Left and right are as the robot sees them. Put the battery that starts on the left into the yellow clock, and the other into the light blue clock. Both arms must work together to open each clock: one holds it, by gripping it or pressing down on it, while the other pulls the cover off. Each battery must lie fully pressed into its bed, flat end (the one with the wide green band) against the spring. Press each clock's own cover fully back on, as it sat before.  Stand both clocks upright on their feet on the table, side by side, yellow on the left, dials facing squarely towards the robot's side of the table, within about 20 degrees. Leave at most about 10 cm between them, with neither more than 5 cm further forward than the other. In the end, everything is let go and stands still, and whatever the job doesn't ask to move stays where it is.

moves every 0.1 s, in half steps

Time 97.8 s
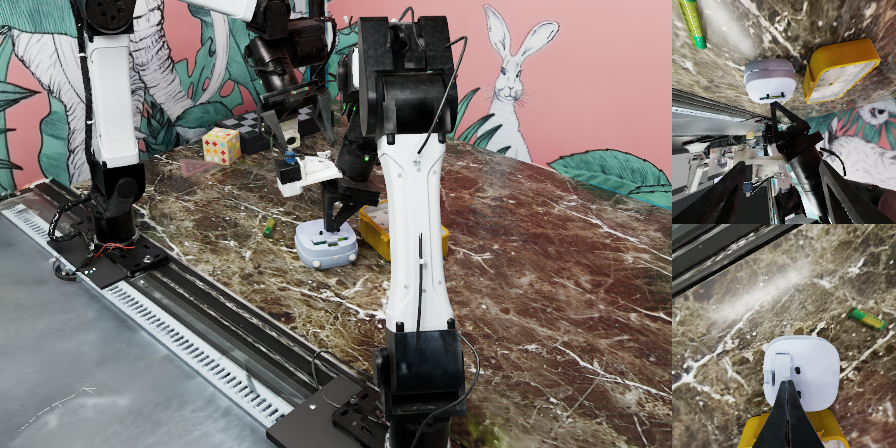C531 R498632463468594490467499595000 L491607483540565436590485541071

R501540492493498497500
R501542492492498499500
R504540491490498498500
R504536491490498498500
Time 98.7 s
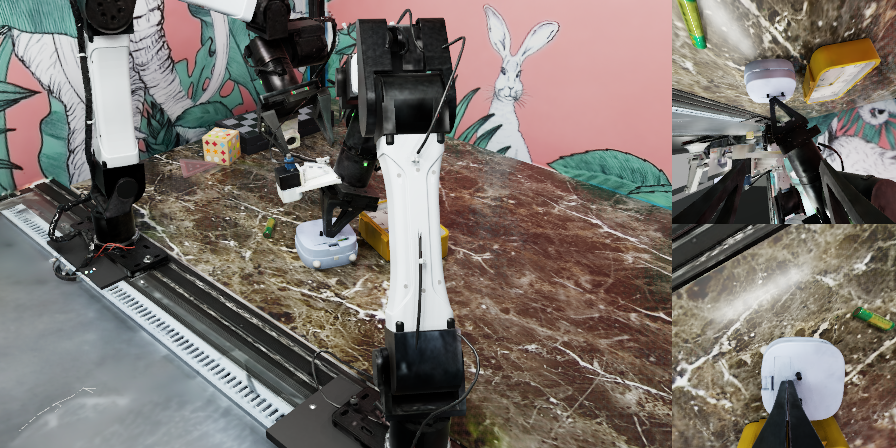C531 R498634463468594490467499594000 L491607483540565436590485541071

R504524491492500499500
R504522491493498497500
R504522491493500497500
R504522491493500497500
R504522491492500499500
R504522491492500499500
R504522491494500498500
R504522491494500498500
R504522491492500499500
R504522491493500497500
R504522491494500498500
R502510494496500498500 L510504511498496506500
R501500498500500500500 L521508522493490510500
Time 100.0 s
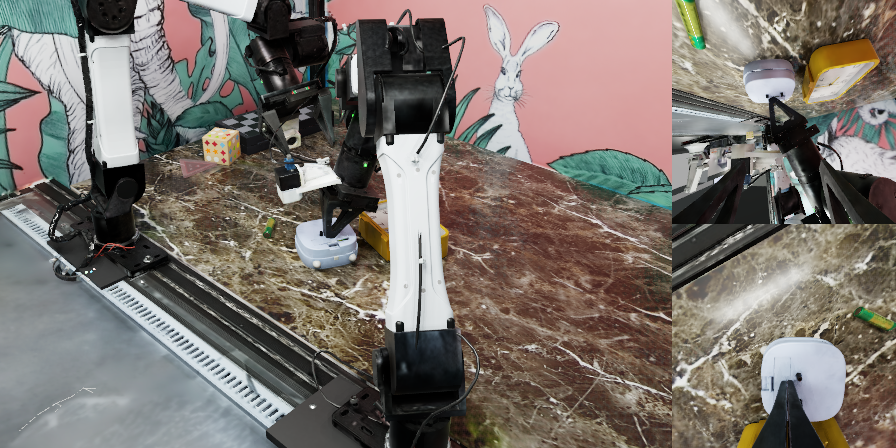C531 R498634463468594490467499594000 L492607484540565436590486541071

R501492498 L529512530490486513500
R501486498504500502500 L527514533488480517500
R501474498506500501500 L526512535488478519500
R501462498510500502500 L527508533487476520500
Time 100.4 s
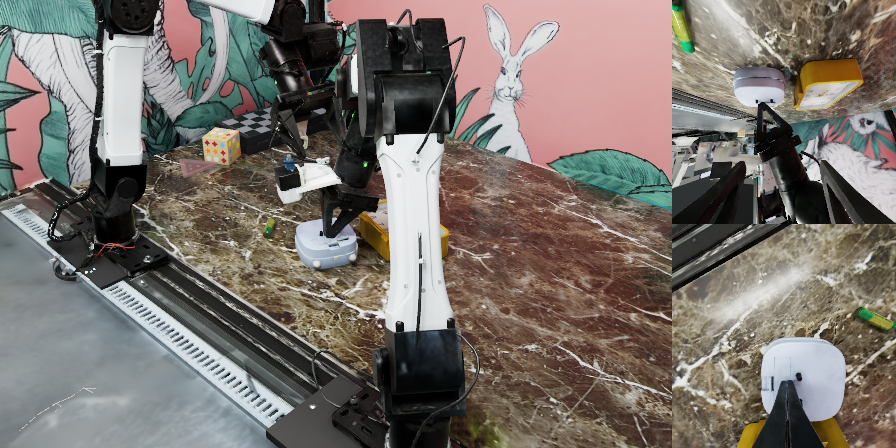C531 R498634463468594490467499594000 L497610489540565436587495549071

R501450498513500501500 L529510534485476520500
R500440500516500503500 L527510533484476522500
R499436502519500502500 L517508522488482517500
R499436502519500502500 L506504511491488511500
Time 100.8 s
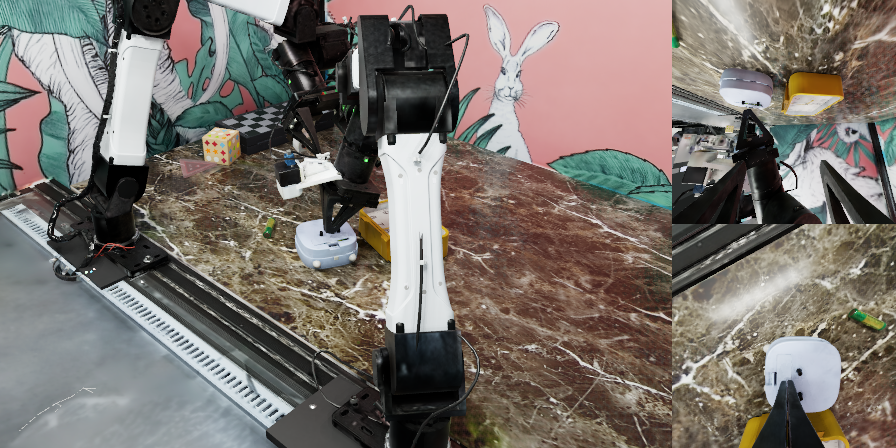C531 R498631463468595492467497594000 L502612493541565436583503556071

R500440500517514505514 L497500503494492508500
R500446500514528508512 L495498502495496507500
R501448498512542512520 L495498502496496505500
R500446504513550516511 L496500500496496505500
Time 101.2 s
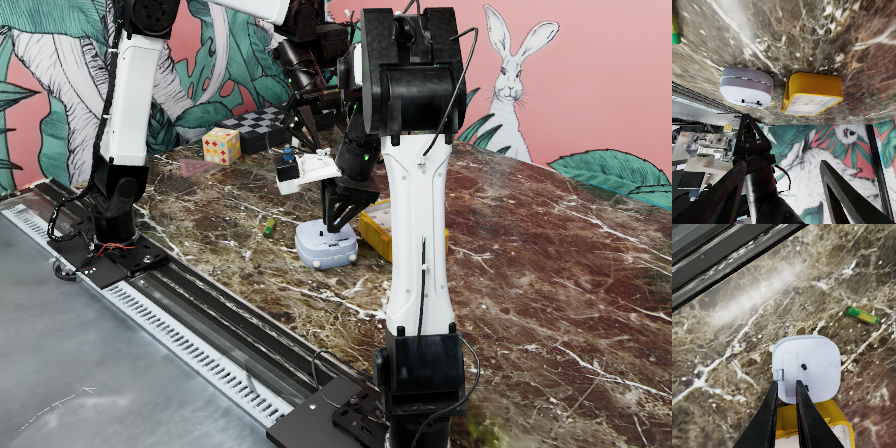C531 R498628460467595497477495597020 L502611494541565436582505557071

R498450506515554520517 L496502500496498505500
R501452509515556522512 L496502498
R500458511517558522518
R498462514517558522512
